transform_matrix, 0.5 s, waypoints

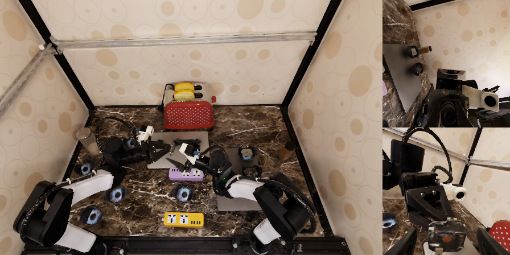R 297 -2 241, 44 89 12, 85 -46 25, 76. L 308 24 240, 19 -98 1, -19 -3 98, 15. Camera -110 -72 903, 61 0 -79, -4 -100 -3
right matrix: -0.279 0.851 0.445 0.297 0.008 -0.461 0.887 -0.002 0.960 0.251 0.121 0.241; gripper: 0.076
left matrix: 0.963 -0.191 0.189 0.308 0.186 -0.031 -0.982 0.024 0.194 0.981 0.005 0.240; gripper: 0.015

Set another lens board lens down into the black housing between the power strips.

right matrix: -0.273 0.853 0.446 0.296 0.015 -0.459 0.888 -0.003 0.962 0.249 0.112 0.240; gripper: 0.053
left matrix: 0.963 -0.189 0.191 0.309 0.188 -0.033 -0.982 0.025 0.192 0.981 0.004 0.239; gripper: 0.000
